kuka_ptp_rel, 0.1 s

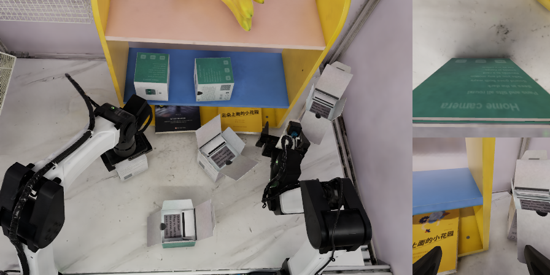R joints 2 104 25 68 16 5, 422 -325 102, 96 -23 -19, -24 -97 -2, 94. L joints -28 115 91 -65 -6 -58, 349 133 71, 8 8 -99, 50 -87 -3, 81. Camera -4 -15 950, 42 -8 -90, -3 -100 8

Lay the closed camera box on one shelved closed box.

L: PTP_REL {A1 -1.36, A2 -1.76, A3 -1.09, A4 1.75, A5 -2.75, A6 0.38}
L: GRIP(67.6)
